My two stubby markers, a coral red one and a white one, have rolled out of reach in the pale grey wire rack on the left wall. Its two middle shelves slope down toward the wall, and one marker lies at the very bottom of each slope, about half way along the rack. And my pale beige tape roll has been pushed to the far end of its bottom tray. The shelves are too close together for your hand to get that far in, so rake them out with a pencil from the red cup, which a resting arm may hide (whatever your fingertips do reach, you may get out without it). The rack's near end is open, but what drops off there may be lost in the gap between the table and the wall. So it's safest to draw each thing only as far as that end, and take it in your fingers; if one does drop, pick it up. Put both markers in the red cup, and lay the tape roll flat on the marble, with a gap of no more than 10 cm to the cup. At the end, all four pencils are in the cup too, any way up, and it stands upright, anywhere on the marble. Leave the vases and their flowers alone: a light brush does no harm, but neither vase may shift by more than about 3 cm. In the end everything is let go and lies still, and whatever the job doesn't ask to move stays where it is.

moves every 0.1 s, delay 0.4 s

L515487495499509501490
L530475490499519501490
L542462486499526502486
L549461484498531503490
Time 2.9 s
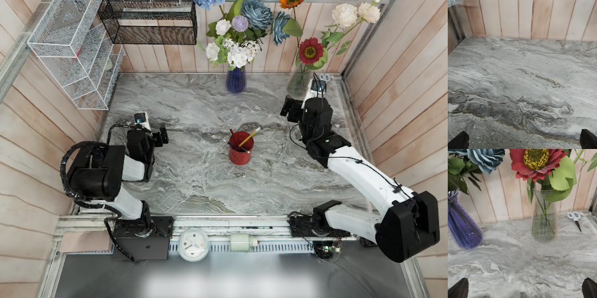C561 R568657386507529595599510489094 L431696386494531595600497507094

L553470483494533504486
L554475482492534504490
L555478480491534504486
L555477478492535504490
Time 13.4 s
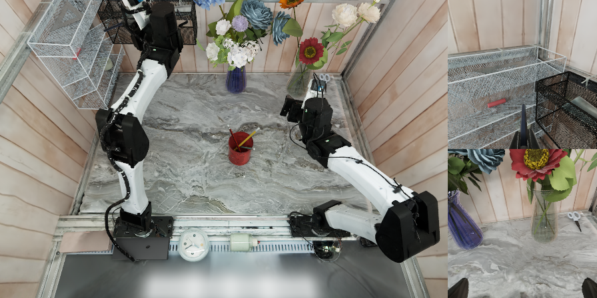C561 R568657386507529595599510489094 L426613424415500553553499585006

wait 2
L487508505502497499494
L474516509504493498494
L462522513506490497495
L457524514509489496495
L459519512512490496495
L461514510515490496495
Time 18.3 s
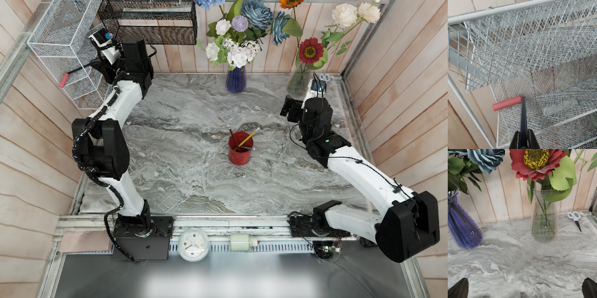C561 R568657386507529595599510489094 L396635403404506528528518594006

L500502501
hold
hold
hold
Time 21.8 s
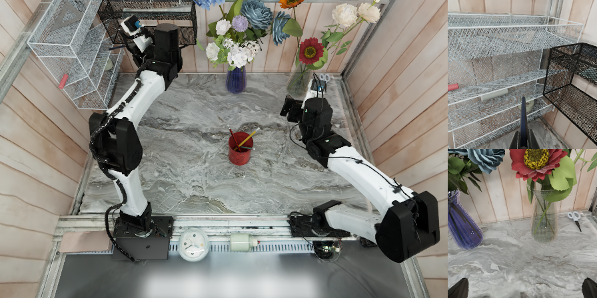C561 R568657386507529595599510489094 L424629418416509553553493585006

L488505508499497500495
L476512516498494499495
L465519522498491499495
L461525522496491499495
L462527521496491499495
L464524521497492498495
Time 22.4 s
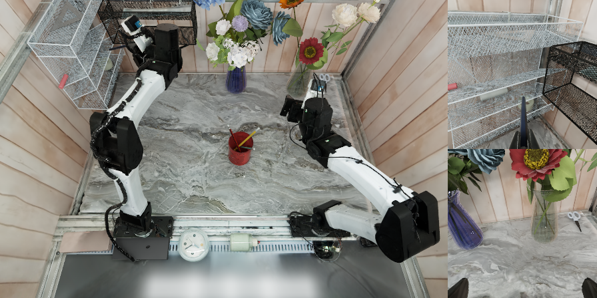C561 R568657386507529595599510489094 L423630419415510553552493585006

L467521519499493498494
L470520516499494498495
L475520513499495499495
L479518512499496499495
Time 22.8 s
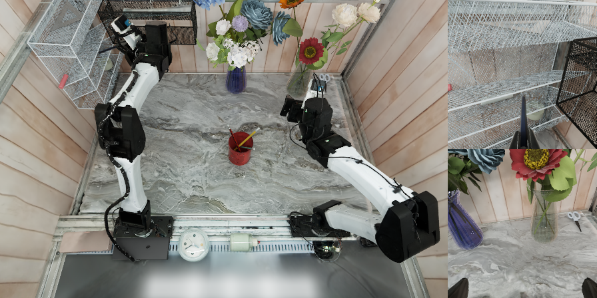C561 R568657386507529595599510489094 L410637427410512543542495590006

L484516510499497500495
L487513509499497500495
L489511506
L491509506500498500495
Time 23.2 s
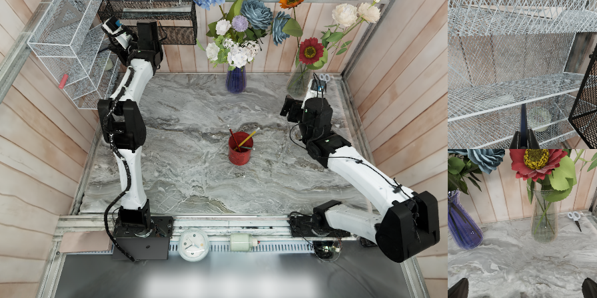C561 R568657386507529595599510489094 L400643433408514536535495593006

L494506501
L497504500499499500495
L498502494498499500495
L499502490497499500495
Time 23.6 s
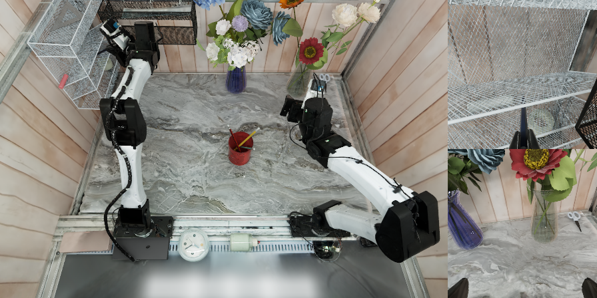C561 R568657386507529595599510489094 L396647435407514533533495594006

L499501483495499500495
L499498476494500501495
L500492470494500501494
L500489468495500500494
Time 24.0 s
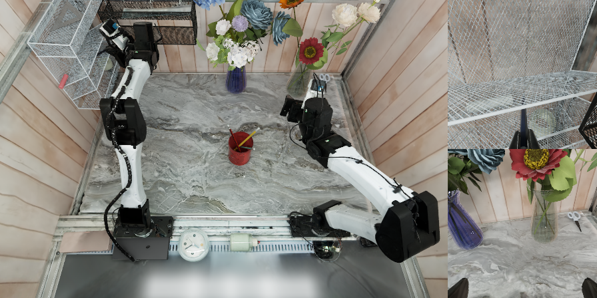C561 R568657386507529595599510489094 L395648436406514532532496595006

L501488469496500500494
L501489468495500500494
L502491466495500501494
L503492466495501501494
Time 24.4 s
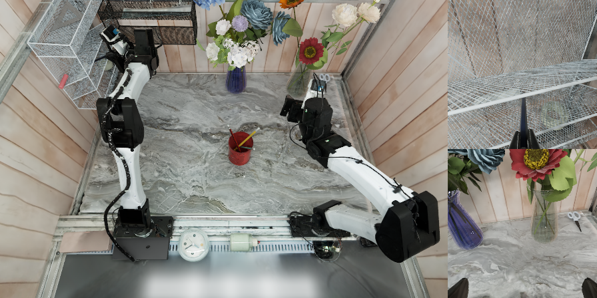C561 R568657386507529595599510489094 L395651430406516531532502595006

L504493466496501501494
L505493468496501501494
L505494471497501501494
L504495472497501501494
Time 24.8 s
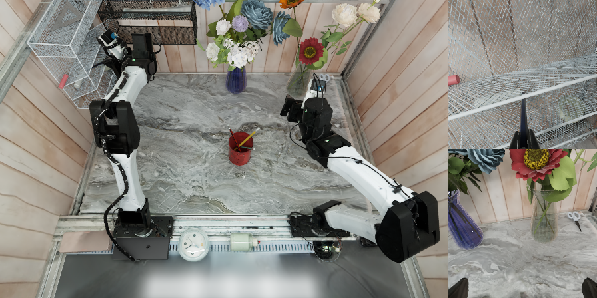C561 R568657386507529595599510489094 L394651422406518530532508594006

L504495475
L505495477498501501494
L505494482
L505494485
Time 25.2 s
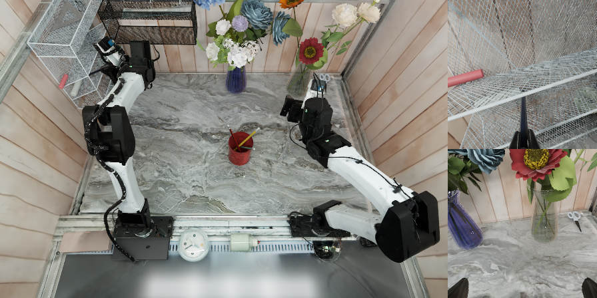C561 R568657386507529595599510489094 L394652413406520529532513594006

L505493489
L505493491
L505493492
L505493492
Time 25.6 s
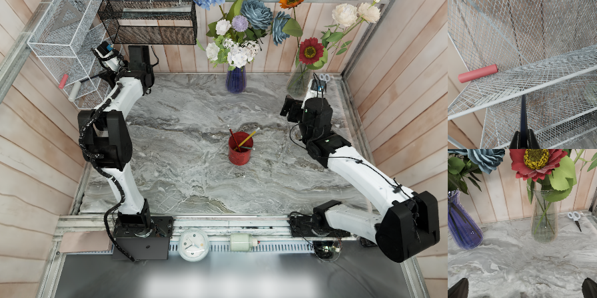C561 R568657386507529595599510489094 L394652408406520529532515594006

L505493492
L504493494
L502494497
L500497498
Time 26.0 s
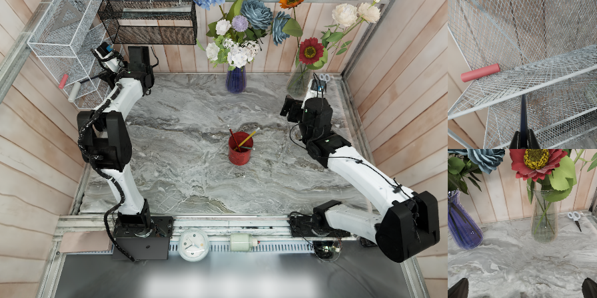C561 R568657386507529595599510489094 L394652407406520529532515594006

hold
hold
hold
hold
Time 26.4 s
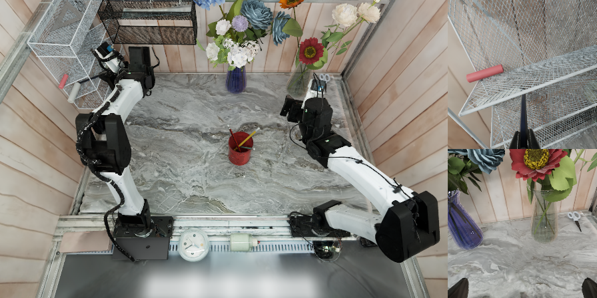C561 R568657386507529595599510489094 L395650406407520530533515593006

hold
L506492498502501500494
L512485496504503499495
L526477487506508499494
L535473478507511498495
L541472472508514498495
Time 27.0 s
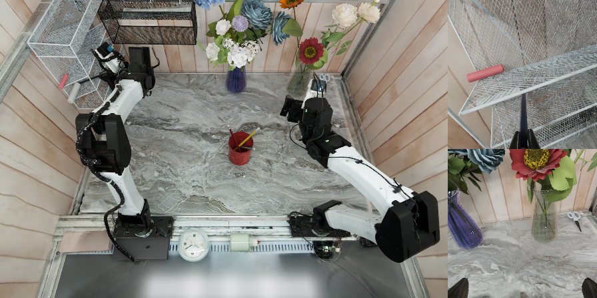C561 R568657386507529595599510489094 L395651406407520530533515593006

L542471474509514497495
L542475475508515497495
L542478477507515497495
L537485484504514498495
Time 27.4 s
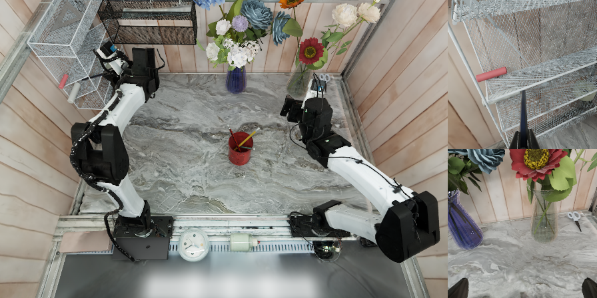C561 R568657386507529595599510489094 L404643400410518539541509591006

L531489492503514498495
L514503517500512498495
L501516540497512498495
L494524559495514498495
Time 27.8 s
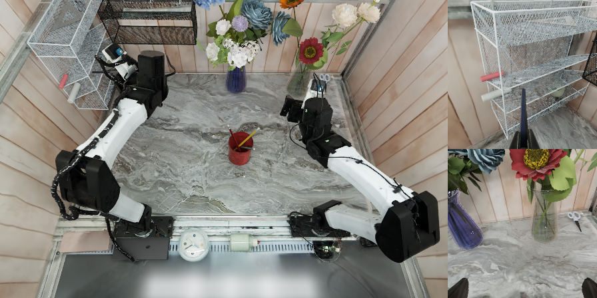C561 R568657386507529595599510489094 L418632390418515555555497583006

L490530570493514498495
L492527573494516497495
L494519574498517496495
L496511561500515496495
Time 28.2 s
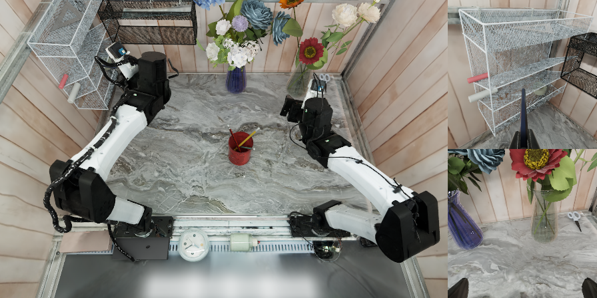C561 R568657386507529595599510489094 L422630392424515564563494577006

L498508550501513496494
L502505533501510497495
L504502523501507498495
L503502516501505498495
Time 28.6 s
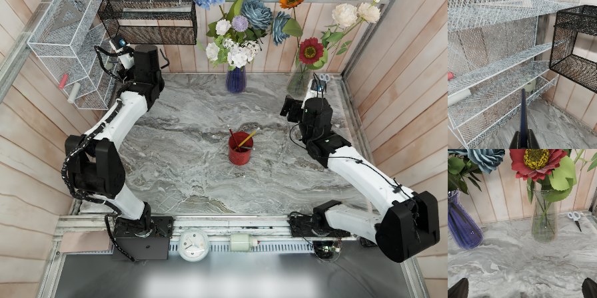C561 R568657386507529595599510489094 L417640411431522569570499571006

L502502514501504499495
L501503513501503499495
L501503513501503499495
L500503510
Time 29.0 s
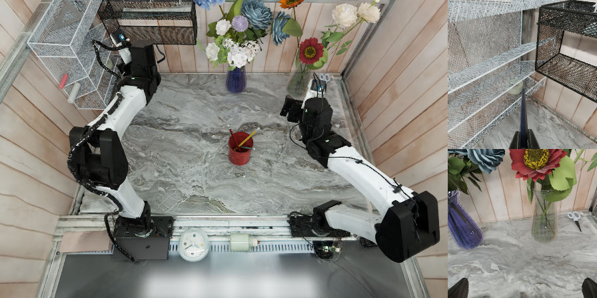C561 R568657386507529595599510489094 L417641418436523574575497566006

L499501507
L499499503
L500498501
hold
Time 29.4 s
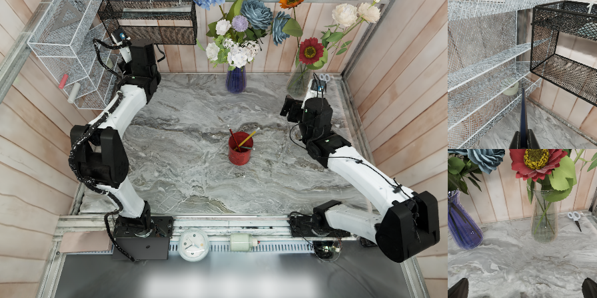C561 R568657386507529595599510489094 L418642420438523575577497564006

hold
hold
L491508511498497500495
L482516523497495500495
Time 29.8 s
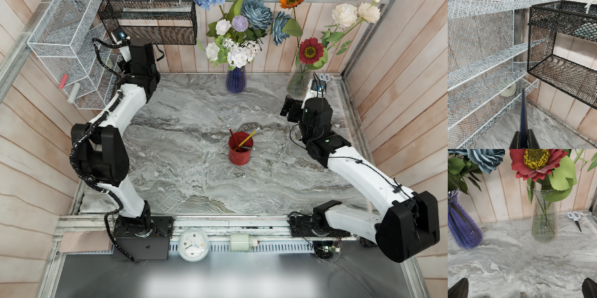C561 R568657386507529595599510489094 L417642421439523576577496563006

L474524532496494501495
L471531532495493501495
L472530531495494501495
L475524530497494500495
L478519526498495500495
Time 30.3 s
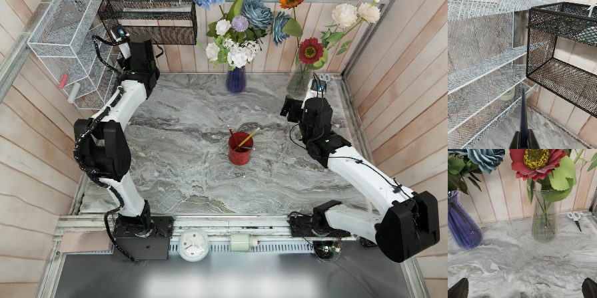C561 R568657386507529595599510489094 L415643426437523574576496565006

L480519522498496500495
L483520516498496500495
L485521513497497500495
L488519511497497500495
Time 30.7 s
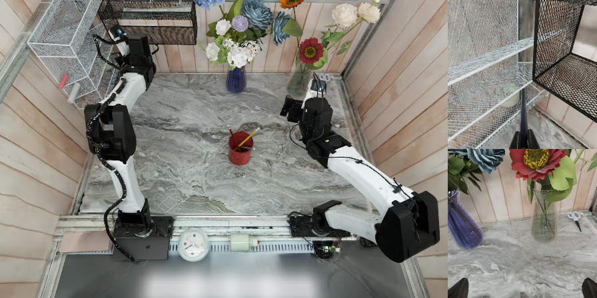C561 R568657386507529595599510489094 L405652438432525569571499570006

L490515510498498500495
L492511506
L494510503
L496507498
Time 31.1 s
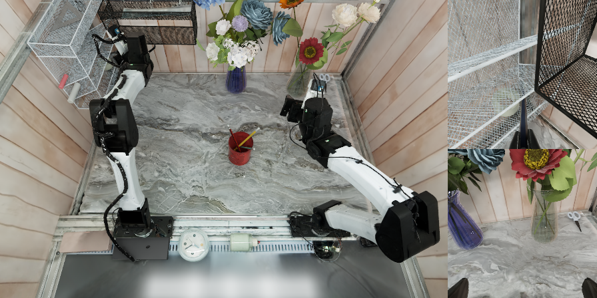C561 R568657386507529595599510489094 L400657444430526566568499573006

L498505495497499500495
L500504492496497499495
L501503490496495499495
L502501489495491498495
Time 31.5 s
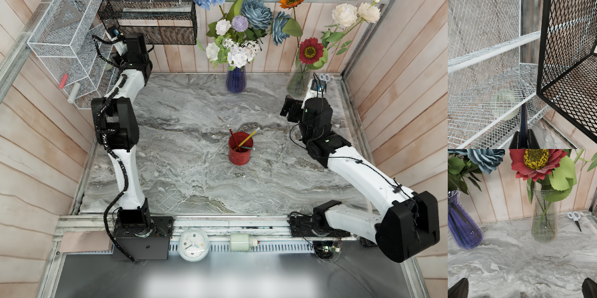C561 R568657386507529595599510489094 L398660446429526565567499574006

L504498490495488498495
L505500489494487498495
L508510487490487499495
L506514482487488500495
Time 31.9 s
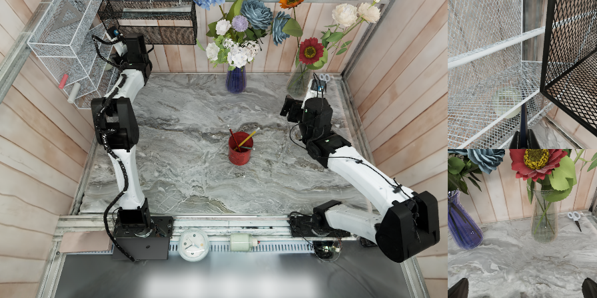C561 R568657386507529595599510489094 L397660445428527564566501575006

L504514478484489501495
L503515475482490502494
L504514475482491502494
L505515475482492502495
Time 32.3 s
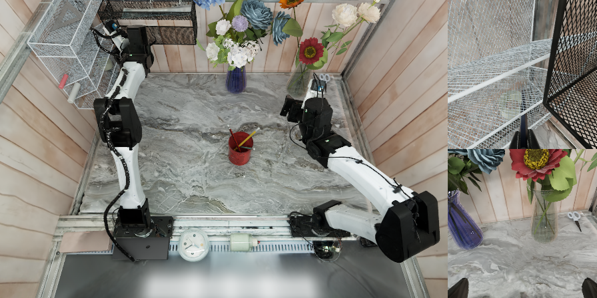C561 R568657386507529595599510489094 L398656445423529556559500581006

L505515474483492502494
L504515473483492502495
L504515472484492501494
L503516472484493501494
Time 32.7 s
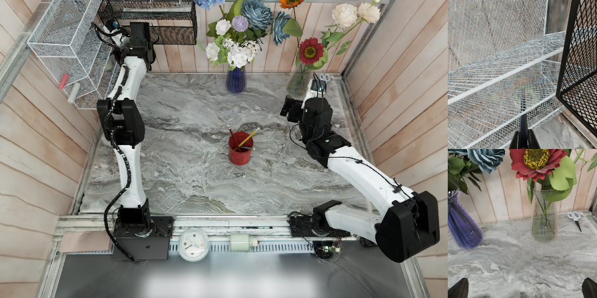C561 R568657386507529595599510489094 L398655440419534547553509585006

L504517471483493502494
L504516471484493502494
L505513472485493503494
L505511470484494504494
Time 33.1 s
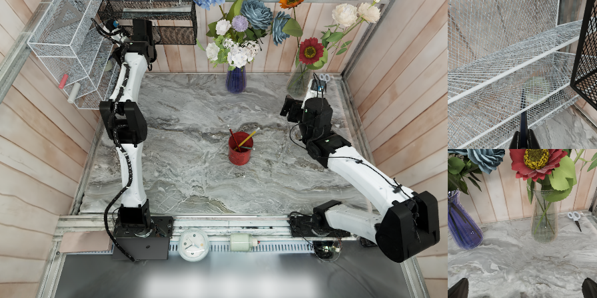C561 R568657386507529595599510489094 L399655435417538540548516586006

L505510468484495504494
L505509467484497504494
L504507465484498504494
L505501462485499504494
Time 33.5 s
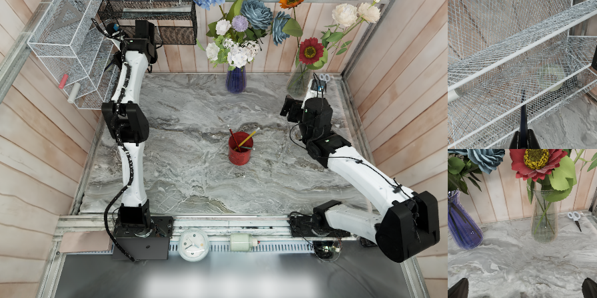C561 R568657386507529595599510489094 L399657430415543532545524586006

L504498461486499502494
L504497463488500502494
L504497465489500502494
L503497468490500501494
